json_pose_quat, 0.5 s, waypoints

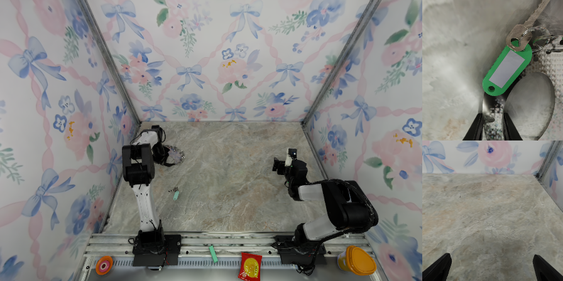R 383 -318 86, 91 -11 -39, -10 -99 5, 91. L 415 356 13, 0 0 -100, 88 -47 0, 20. Camera -123 75 886, 63 0 -78, 0 -100 0
{"right": {"position": [0.383, -0.318, 0.086], "rotation": [0.049, 0.834, -0.028, 0.549], "gripper": 0.091}, "left": {"position": [0.415, 0.356, 0.013], "rotation": [0.001, -0.857, -0.516, -0.001], "gripper": 0.020}}

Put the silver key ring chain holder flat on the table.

{"left": {"position": [0.408, 0.336, 0.059], "rotation": [0.003, -0.857, -0.516, 0.003], "gripper": 0.000}}
